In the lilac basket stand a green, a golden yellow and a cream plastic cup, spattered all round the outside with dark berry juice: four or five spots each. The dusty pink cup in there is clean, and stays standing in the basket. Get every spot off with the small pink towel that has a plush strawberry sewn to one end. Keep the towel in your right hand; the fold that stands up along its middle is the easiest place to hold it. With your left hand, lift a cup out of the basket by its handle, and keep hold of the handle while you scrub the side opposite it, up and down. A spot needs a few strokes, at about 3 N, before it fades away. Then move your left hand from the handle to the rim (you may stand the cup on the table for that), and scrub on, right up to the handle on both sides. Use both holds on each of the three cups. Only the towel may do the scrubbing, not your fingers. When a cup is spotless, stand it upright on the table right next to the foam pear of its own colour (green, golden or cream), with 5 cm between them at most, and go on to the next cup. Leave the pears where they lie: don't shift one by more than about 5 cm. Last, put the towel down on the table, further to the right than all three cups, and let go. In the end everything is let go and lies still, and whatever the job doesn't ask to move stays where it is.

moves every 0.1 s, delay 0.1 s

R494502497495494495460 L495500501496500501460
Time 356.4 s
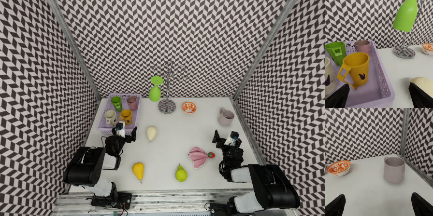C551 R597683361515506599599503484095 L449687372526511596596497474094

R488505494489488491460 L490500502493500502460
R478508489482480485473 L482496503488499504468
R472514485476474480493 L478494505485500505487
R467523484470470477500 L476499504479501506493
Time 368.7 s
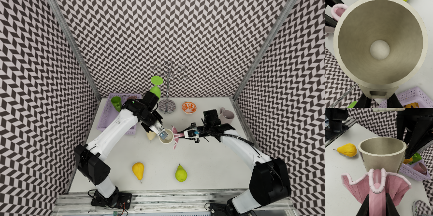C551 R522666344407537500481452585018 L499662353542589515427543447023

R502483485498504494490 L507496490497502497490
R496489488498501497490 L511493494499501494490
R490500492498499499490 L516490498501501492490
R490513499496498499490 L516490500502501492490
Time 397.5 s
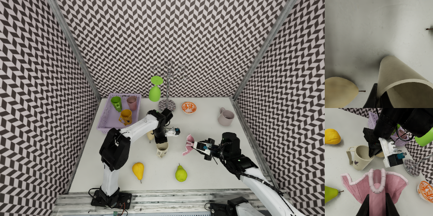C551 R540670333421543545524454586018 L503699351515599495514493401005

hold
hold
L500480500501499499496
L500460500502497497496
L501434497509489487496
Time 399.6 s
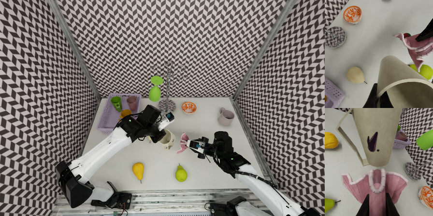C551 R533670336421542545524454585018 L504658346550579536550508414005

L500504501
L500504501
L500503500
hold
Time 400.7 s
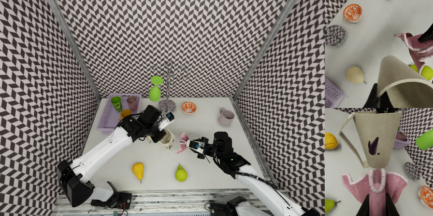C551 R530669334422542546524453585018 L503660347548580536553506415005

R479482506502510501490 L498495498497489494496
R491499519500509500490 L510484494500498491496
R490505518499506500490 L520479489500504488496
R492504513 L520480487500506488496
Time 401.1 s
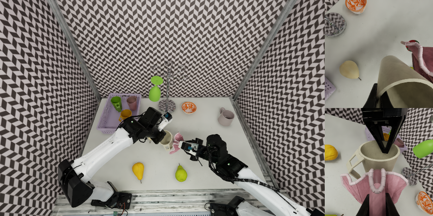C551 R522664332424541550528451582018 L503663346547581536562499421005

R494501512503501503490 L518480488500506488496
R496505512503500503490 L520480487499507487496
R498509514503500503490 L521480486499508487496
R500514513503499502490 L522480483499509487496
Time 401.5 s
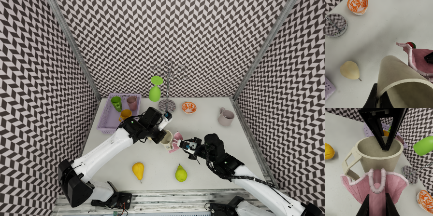C551 R522666335425541552530451582018 L503663347546581537563499423005

R500518513503499502490 L523480482498510487496
R502520513 L524480481498510486496
R503522513 L524479480498511486496
R503509503499502498490 L513484486499507491496
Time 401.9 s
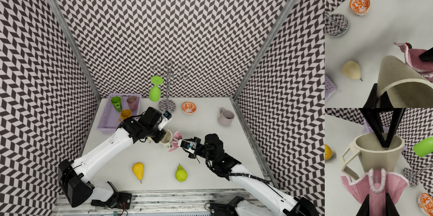C551 R522668337422536550530451582018 L502663348545580539565500424005

R503496494497504495490 L502488491500503496496
R500486489496505495490 L504487490500504495496
R496475487497503497490 L504487491501504496496
R493482493499502499490 L510484488500505493496
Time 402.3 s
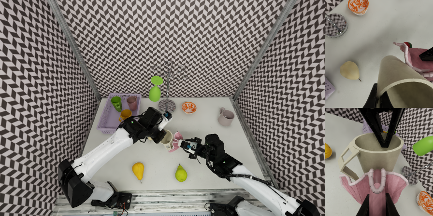C551 R522666335423538552530450581018 L503663347547580537564499423005

R495497501499501499490 L516482485500508491496
R497510505 L518482485500508490496
R498514507 L520481484499509489496
R500519510 L520480483499509489496
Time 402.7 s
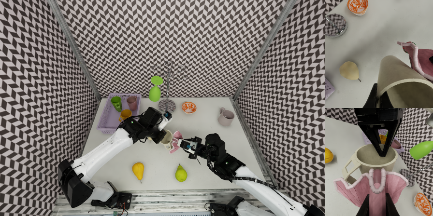C551 R521662334423537552531449581018 L503663347547580537564499423005

R502525511 L522480482499510488496
R503529511 L523480481498510487496
R505534512 L524479480498511486496
R508538513497502496490 L526478479497512486496
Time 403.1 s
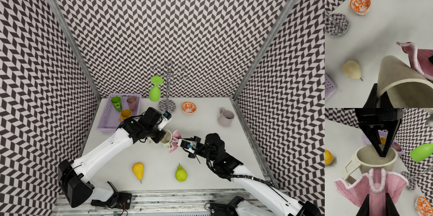C551 R521663335420533550530449581018 L502663348545581539565501424005

R511542515496503495490 L528477478497512485496
R510525504495505494490 L516481485499508490496
R506506493494505493490 L504486492500503495496
R502492487495505494490 L506485491500504495496
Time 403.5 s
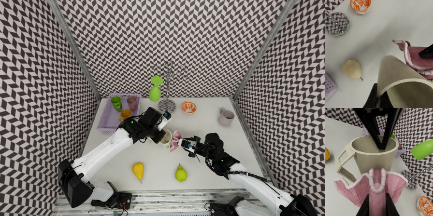C551 R522668338421534551530449581018 L502663348545581538565500424005

R497482486496504495490 L506485491501504495496
R494485493498502498490 L512482489501506492496
R495497501498501499490 L518479486500508490496
R497509506 L519479486500508489496
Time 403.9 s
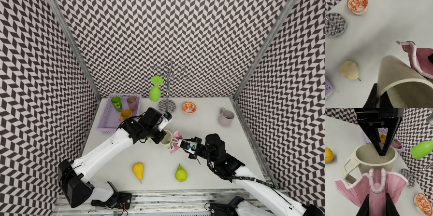C551 R522663334423537552530449581018 L503663347547580537563498423005

R498513508 L521479485500509488496
R500518510 L521478485499509488496
R502523511 L523478484499510487496
R504528511499500499490 L524478482498510487496
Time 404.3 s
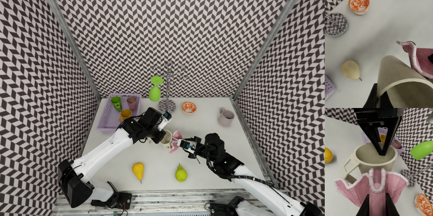C551 R521663335422536551530450581018 L502663347546581538564500423005

R506533512 L526477481498511486496
R508538513498502497490 L527477480498512486496
R509540514497503496490 L528477479498512485496
R515525500495504494490 L514482487499507491496
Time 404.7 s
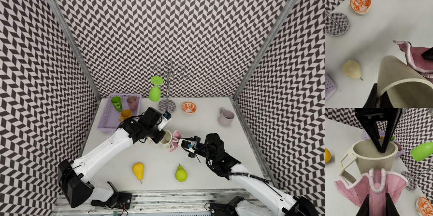C551 R522667338420533550530449581018 L502663348545581539565501424005

R521509487494505493490 L501487494501502497496
R527509482494508493490 L500488492498495493496
R526509481496508495490 L497489493496486491496
R519516485497508497490 L495491491493479489496
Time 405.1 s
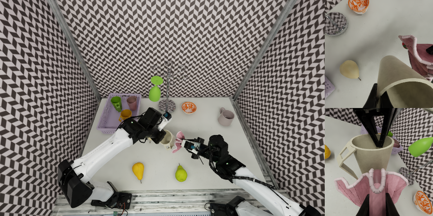C551 R526665335423534554532448579018 L502663347546581537566497425005

R514522489497508497490 L495493491492476488496
R509519495497506498490 L497493495495481490496
R505512498497504499490 L498492499498488493496
R502507500498503499490 L500490500500493495496
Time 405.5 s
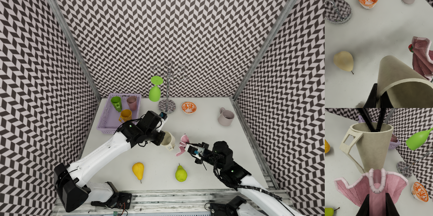C551 R531668332427535558536448577018 L501664344545580539578486439005

R501507500 L500490500501496496496
R500507499 L500490500502498497496
R500507499 L501490499503499497496
R500506499 L501490499503500498496
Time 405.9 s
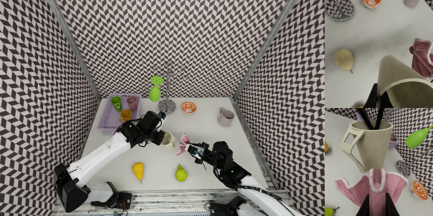C551 R531669332428535559538448577018 L501664344545580540580484443005

R500505499 L500492499
R500503499 L500496500
R500502499
hold
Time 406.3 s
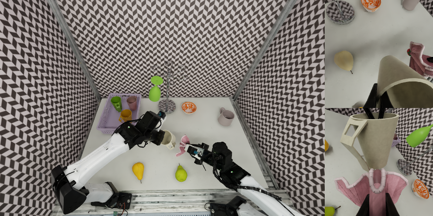C551 R531670332428536559538449577018 L501662344546578542580484442005

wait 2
R500504490504506505490 L499501497495487494496
R500507480509513510490 L498503494489475489496
R498504479510515511490 L496506491485464485496
R499490492510517511490 L495508489482458484496
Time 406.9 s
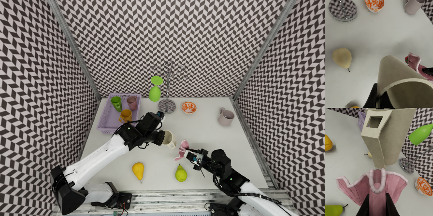C551 R530676325429534561541449576018 L501661343545578544585477453005

R499478507510519511490 L495509490481455483496
R498479508509518511490 L495510490480453483496
R491485513507518510490 L495511490479452484496
R486486519507517509490 L494511490479451484496
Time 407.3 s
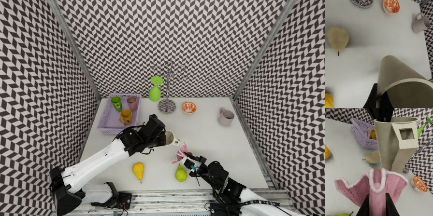C551 R527673322434524571553447566018 L502662339541577548589456494005

R487486518506517509490 L495511490478451485496
R490477514508517511490 L496510491478450485496
R491464516509513513490 L496508496484463491496
R490463522508510512490 L494508499490476496496
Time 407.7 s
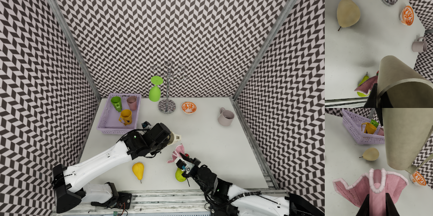C551 R522678324443524579560446560018 L503663334535579549572443540005

R491465524507507512490 L499512490490492500496
R490466521508504512490 L508515479488503501496
R494474519507503511490 L510516478488507501496
R498477519507503510490 L511517476488510502496
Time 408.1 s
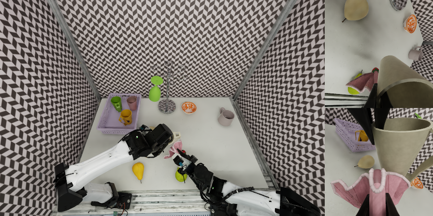C551 R519674327445518581565448556018 L504663334534580550562441551005

R503480521507503510490 L507518476488509504496
R505484521507503509490 L504519477488509505496
R507490521507503508490 L505520475487510504496
R509496521507504507490 L506520471485512504496
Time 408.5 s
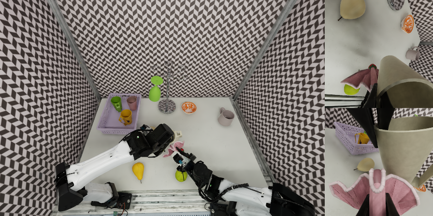C551 R518675330443515581566450556018 L505663335535578552561439551005

R511501521506505505490 L507520469485513504496
R514505522505506503490 L508520467484513503496
R514498510501507499490 L498514479490507505496
R514491497498509495490 L488508491495500507496
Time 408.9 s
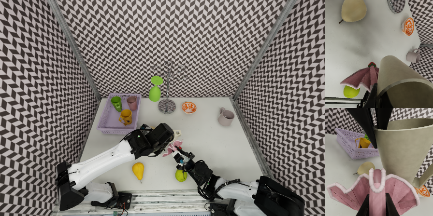C551 R517676332439509579567451556018 L504663336533578553560440552005

R511482492497510495490 L489509489495502507496
R505472491499508498490 L490510488494503507496
R499477501500505500490 L499511482492507504496
R498487509501504501490 L506512477490510502496
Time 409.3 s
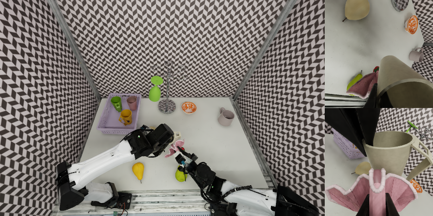C551 R519670329444511582568450553018 L504664335532580550562442553005

R499493514502503503490 L507513476489511502496
R500496515503503503490 L509513473489512501496
R502500517503502503490 L511513472488512501496
R505505518502503503490 L513513471488513500496
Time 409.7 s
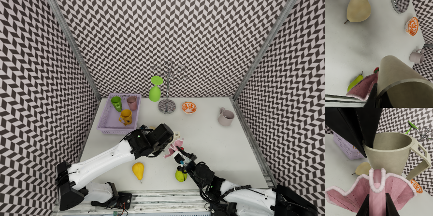C551 R518670329444510582568450553018 L502665335530581551562443554005

R508510519502503502490 L515513469486514499496
R511515520501504500490 L517513467485515498496
R514520522500505499490 L518514465485516498496
R515521522500506498490 L519514464484517498496
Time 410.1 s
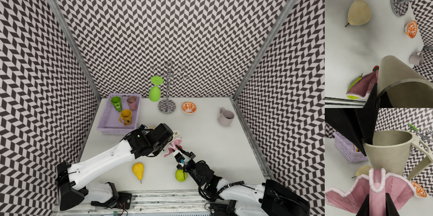C551 R517672332441506580569452554018 L502664336529580553561443554005

R513510508498507495490 L508509477490510500496
R510497494496507493490 L496505491496503503496
R506480488498506495490 L496505491496503503496
R501469488500506498490 L496506491496503504496
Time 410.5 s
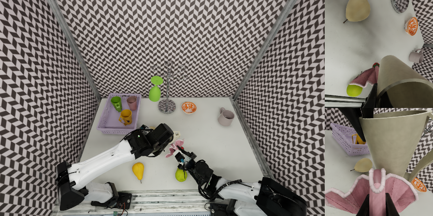C551 R520676332443512582568451554018 L503665335531581550562442554005

R497476499501504500490 L502508484493507503496
R496487508501503501490 L507511477491510502496
R498494513502502502490 L509512475490511501496
R499497515502502503490 L510512474489512501496
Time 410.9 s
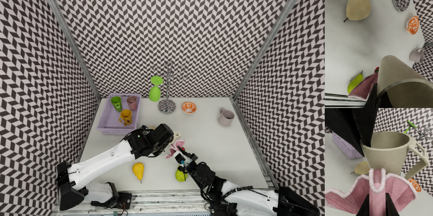C551 R519670329445511583569450553018 L503665335531581550562443554005

R501502517502502503490 L512512473489513500496
R504506518502502502490 L514512471488514499496
R507511519502502501490 L516512469487515498496
R511516519501503500490 L518513466486516498496
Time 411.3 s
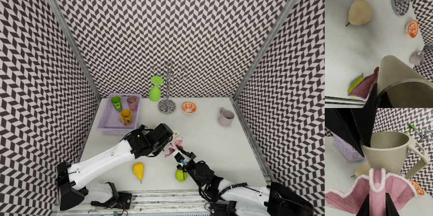C551 R517670331442507581569452554018 L501665336529581552562443554005

R513521521500505498490 L520513465485516497496
R515525522499506496490 L521513463485517497496
R521525505496508492490 L509508478491509500496
R527523488492510487490 L497502492497502502496
